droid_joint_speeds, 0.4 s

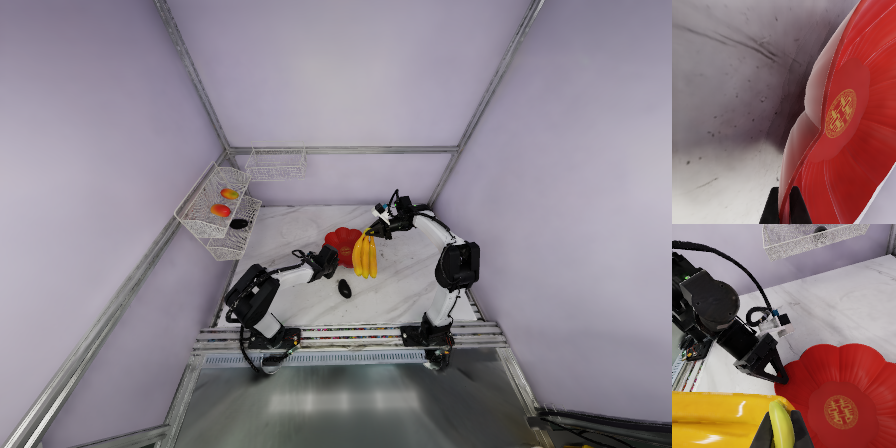R joints 9 107 93 -61 -69 -58, 353 -82 232, -7 94 -34, 96 -3 -26, 9. L joints -41 90 45 -6 -5 -95, 300 63 49, 51 -34 -79, 65 -44 61, 3. Camera -135 64 872, 64 -1 -77, -2 -100 0

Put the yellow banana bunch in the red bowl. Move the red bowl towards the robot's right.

[0.00, 0.00, 0.00, 0.00, 0.00, 0.00, 1.00, 0.00, -0.01, -0.01, 0.01, 0.00, -0.01, 0.47]
